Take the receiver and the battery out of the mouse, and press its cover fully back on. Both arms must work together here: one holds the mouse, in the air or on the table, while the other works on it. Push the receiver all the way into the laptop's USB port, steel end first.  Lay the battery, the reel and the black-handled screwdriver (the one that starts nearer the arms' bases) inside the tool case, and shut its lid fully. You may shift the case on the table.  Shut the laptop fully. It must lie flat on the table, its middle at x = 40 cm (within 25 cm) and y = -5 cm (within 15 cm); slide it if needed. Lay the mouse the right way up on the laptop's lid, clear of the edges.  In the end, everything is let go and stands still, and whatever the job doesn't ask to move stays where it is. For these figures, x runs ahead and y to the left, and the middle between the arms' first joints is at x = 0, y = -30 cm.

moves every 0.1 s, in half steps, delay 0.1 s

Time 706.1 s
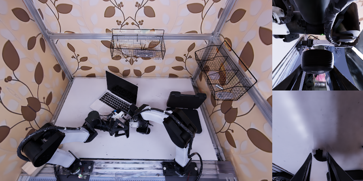C550 R511722337505600498523500597033 L489675321597502477502400503057

R501514502
R501510502
R502508499
R502508499
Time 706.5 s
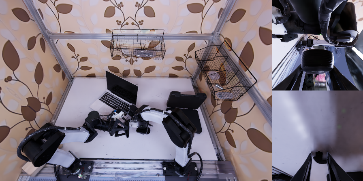C550 R510722338505600499523500597033 L489675321597502477502400503057

R502508499
R502506499
R500504500
hold
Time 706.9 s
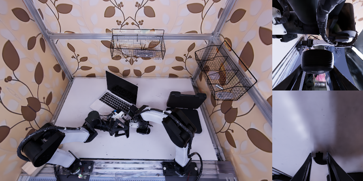C550 R511723337505600499522500597033 L489675321597502477502400503057

R500504500
R502504499
R502504499
R502504499
R502504499
R502504499
R502504499
R502504499
R502502499500502500493
R502500499500502500493
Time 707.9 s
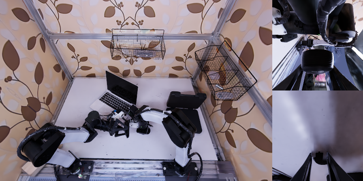C550 R510723337504600499522500597031 L489675321597502477502400503057

R502500501500502500495
R503498503
R504498505
R504498505
R502500506
R502500506
R502500506
R501500504
hold
R502498501502500499494
R502500501502500499494
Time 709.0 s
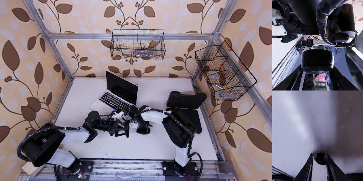C550 R510723337504600498522501597025 L489675321597502477502400503057

R501500502502500499488
R501500502502500499488
R501498504502500499490
R501500504500500500491
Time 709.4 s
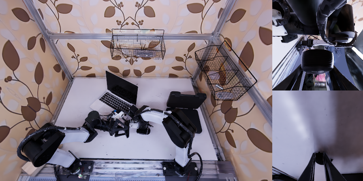C550 R510723337504600498522501598018 L489675321597502477502400503057

R501500502500500500494
R501498502502500499494
R501498502500500500504
hold
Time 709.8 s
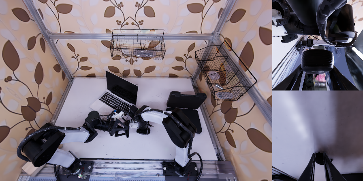C550 R510723337504600498522501598018 L489675321597502477502400503057

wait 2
R502472499500502500500 L504492507527492492490
R503446497498504499500 L509484516552486487490
R503402495491534511500 L512474528587476478490
R499362488485564525500 L515462535611470473490
R506332477476596538500 L514450540629464472490
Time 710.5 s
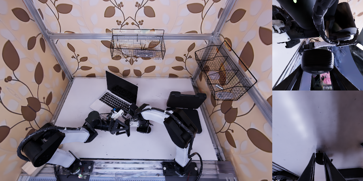C550 R512715340502600499533500594018 L491674324599501485498403475057

R509324460464614546500 L513440542638460474490
R512328442454618549500 L510434541641456477490
R511332432448616549500 L506432542642454481490
R510332422446608549500 L502434541637452484490
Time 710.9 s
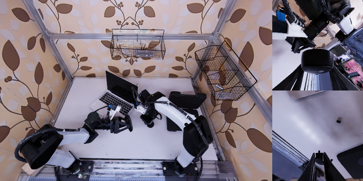C550 R516690340478597497577520561017 L492667329600496501498436423057

R509330418446604551500 L499432540635450489490
R508330414448600555500 L496430537631448492490
R505330413446596558500 L492426536630446495490
R484340434442594559500 L487424535627444498490
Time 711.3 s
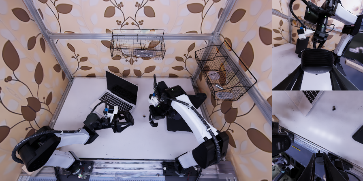C550 R521666334454589500588546511017 L493659333598487517516491402057

R466350456439594562500 L485424534625440500490
R427378493423588558500 L487434519592456500490
R398396522409584558500 L490446507562472498490
R376418545405570553500 L492462500534484496490
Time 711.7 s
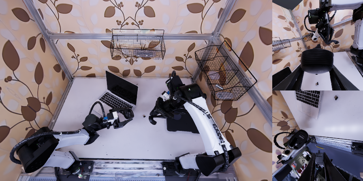C550 R516649334435576504568560457017 L492652336593478528535536413057

R364436555407556546500 L496472499520490496490
R381454535434536536500 L496480499512494497490
R401464513460522528500 L496482499509496495490
R435470484477508521500 L495482497507496496490
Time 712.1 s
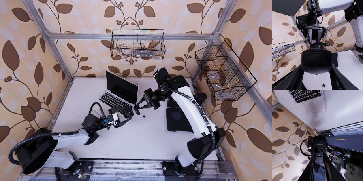C550 R499648342426567496546546424017 L492651336593476529537541417057

R455478469484500517500 L495482497507496496490
R475478472489498514500 L497484497505498496490
R484474474494496514500 L498490499
R487466477498496515500 L500496500
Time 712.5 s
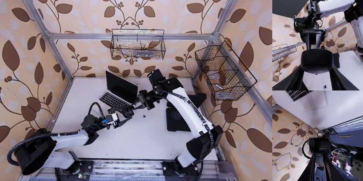C550 R495649342425566494543541420017 L491649336592474530539543418057

R489466476500494515500
R491466476500494513500
R491466476500492513500
R491470478499494511500
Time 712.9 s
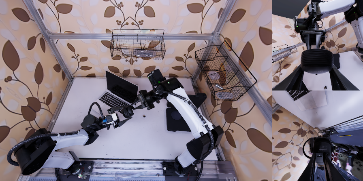C550 R495648341423564493542542420017 L491648336592474530539543419057

R494478485498496509500
R497484490500498506500
R499490496
R500496500
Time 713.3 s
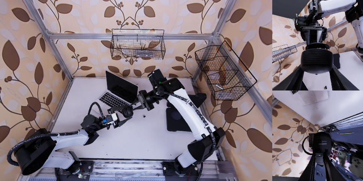C550 R494645338421561491542544420017 L491648336592474530539543419057

hold
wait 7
R495504504
R490508503
R486510502502500499500
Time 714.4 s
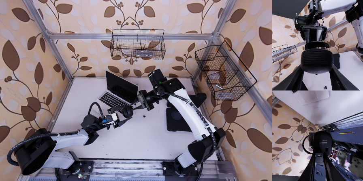C550 R493645339420560492542545421017 L491648336592474530539543419057

R487514500
R494516500
R500518500
R502516499
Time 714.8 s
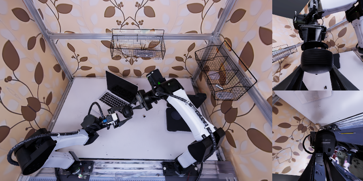C550 R491645339420559492542546422017 L491648336592474530539543419057

R502514499
R502512499
R502508499
R500506500
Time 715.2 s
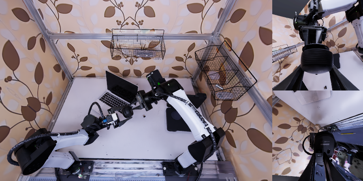C550 R492646339421560492542545421017 L491648336592474530539543419057

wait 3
R498504499
R493508498
R491508498501500498500
R489506499503502497500
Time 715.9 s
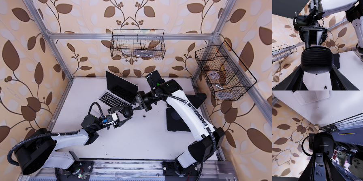C550 R491647338421561492542545421017 L491649336592474530539543419057

R489506497505504494500
R485508498506504492500
R483512499505504490500
R481514499505504488500
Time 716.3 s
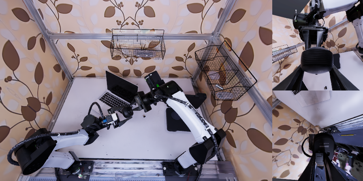C550 R490647338422563496541546421017 L491648336592473530539544419057

R481516499503502491500
R481516499502500493500
R483516499
R481516499
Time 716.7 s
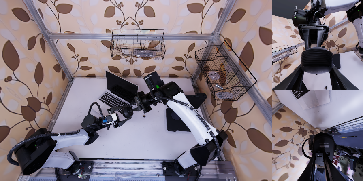C550 R491647338424565500540547421018 L491648336592473530539544419057

R481516499497496497500
R483516499497496497500
R483516499497494497500
R483516499497494497500
R483516499497494497500
R483516499497494497500
R483516499497494497500
R483516499498494499500
R483516499498494499500
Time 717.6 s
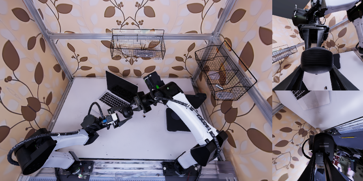C550 R491647338425566501540547421018 L491648336592473530539543419057

R483514499498494499500
R483514499498494499500
R480516497497496497500
R476516497498496494500
R474518497500498494500
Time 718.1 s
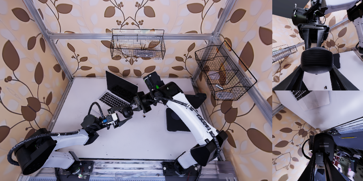C550 R491647338426567502540546421017 L491649336592474530539543419057

R471516494500498494500
R473516493499496496500 L501498496
R472514491498494499500 L501494496
R472510491496492501500 L500490494
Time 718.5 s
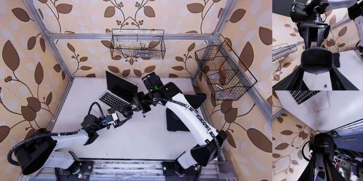C550 R491648339429570505540546421017 L491650337592475531539543418057

R472508490497490503500 L500490494
R472508490495490504500 L500488494
R472508490495490504500 L500488494
R472508490495490504500 L500488494
R472508490495490504500 L500488494
R472506490495490504500 L500488494
R472508490495488506500 L500488494
R472508490495488506500 L500488494
R472508490495488506500 L500488494
R472508490495488506500 L500488494
R472508490495488506514 L500488494
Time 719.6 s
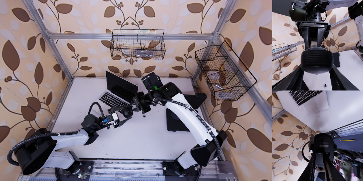C550 R491649339429570506539546421017 L491650337592476531539543418057

R472506490495488506505 L500488494
R471506488495488506500 L500488494
R473506487495488506495 L500486494505502494490
R473506487493488506500 L500484494505502494490
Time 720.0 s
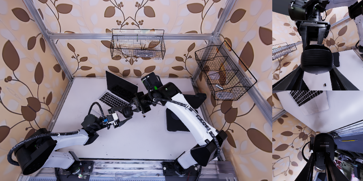C550 R491649339430571506540546421023 L491650337592476531539542418057

R473506485493488506500 L500484494505502494490
R473506487493488506500 L500484494505502494490
R473506487493488506500 L500484494505502494490
R473504487493488506500 L500484494505502494490
R473504487493488506500 L500484494505502494490
R473504487493488506500 L500484494505500494490
R473506487493488506500 L500484494505500494490
R473504487493488506500 L500484494505502494490
R473506487493488506500 L500484492505502494490
R473506487493488506500 L500484492505502494490
R473504487493488506500 L500484492505502494490
R473504487493488506500 L500484492505502494490
R473506487493488506500 L500484492505502494490
R473504487493488506500 L500484492505502494490
R473504487493488506500 L500484492505502494490
R473504487493488506500 L500484492505502494490
R473504487493488506500 L500484492505502494490
R473504487493488506500 L500484492505502494490
R473504487493488506500 L500484492505502494490
R473504487493488506500 L500484492505502494490
R473504487493488506500 L500484492505502494490
R473504487493488506500 L500484492505502494490
R473504487493488506500 L500484492505502494490
R473504487493488506500 L500484492505502494490
R473504485493488506500 L500484492505502494490
R473504487493488506500 L500484492505502494490
R473504487493488506500 L500484492505502494490
R473504485493488506500 L500484492505502494490
R473504485493488506500 L500484492505502494490
R473504487493488506500 L500484492505502494490
R473504487493488506500 L500484492505502494490
R473504487493488506500 L500484492505502494490
R473504487493488506500 L500484492505502494490
R473504487493486511500 L500484492505502494490
R475504487491484513500 L500484492505502494490
R475504487488482516500 L500484492505502494490
R475504487487480520500 L500484492505502494490
R475504487486480523500 L500484492505502494490
R478502488486480523500 L500484492505502494490
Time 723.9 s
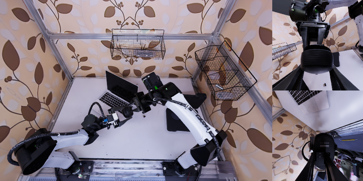C550 R491649340427569503539546420023 L491651337592477532539542418057

R477500486486478523500 L500482492507502494490
R477498486486478523500 L500480492507502494490
R480498487487478525500 L499480490507502494490
R480498487488480524500 L500480492507502494490
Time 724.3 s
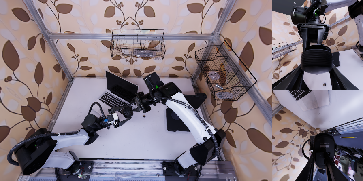C550 R490649340423564498540545420022 L491651337592477532539542418057

R480498487489482520500 L500480492507502494490
R480498487492484515500 L500482492507502494490
R481500487493486512500 L500482494505502494490
R482502489493488511500 L500486494505502494490
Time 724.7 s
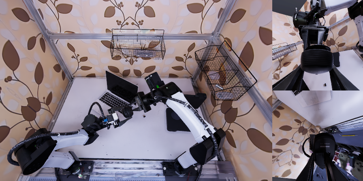C550 R490649339420560496540546421022 L491650337592476532539542418057

R482504489493488511500 L500486494505502494490
R482504489492488509500 L500486494
R482506489492488509500 L500488494
R482506489492488509500 L500488494
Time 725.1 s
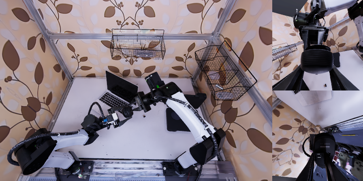C550 R490648339420560495540546421022 L491650337592476532539542418057

R483506491492488509500 L500488494
R483506491494490508500 L500490494
R483506491494490508500 L501490496
R483508491493490506500 L501490496
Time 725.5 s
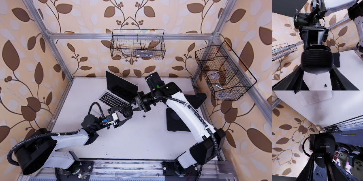C550 R490648339420559495540547421022 L491650337592475531539543419057

R483508491493490506500 L501490496
R483508491493490506500 L501490496
R483508491493490506500 L501490496
R483508491493490506500 L501490496
R484508488489490505500 L502492493499502496490
R486510488485492505500 L503492491494504493490
R490512486480494502500 L505494490489506493490
R491514484473496502500 L509496487485508490490
R494516485468500499500 L510498485480508489490
R493516483466500498500 L510498485478510488490
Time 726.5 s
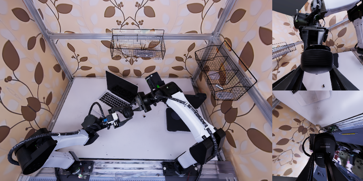C550 R491649338420560493539542418022 L492650336592476531538537415057

R493516483464502498500 L508498485476510488490
R493516483464502498500 L508498485473510487490
R495516483462504497500 L510498485471510486490
R495516483460504497500 L510498485471510486490
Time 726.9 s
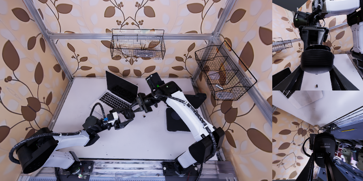C550 R492651337422561489536530412022 L493652334593477530535524410057

R495516483460504497500 L510498485470510484490
R495514483460504497500 L508496485470510484490
R494512481460504497500 L508494485472510483490
R492510481460506499500 L506492486473510485490
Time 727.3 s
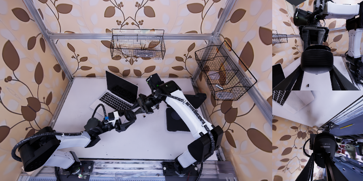C550 R494653335424563484533515407022 L495654332593477529532509406057

R492510481460506499500 L507492488473508485490
R492510481461504501500 L505492488475508485490
R493510483463504501500 L505494488475506487490
R491512484465504500500 L503496491478506488490
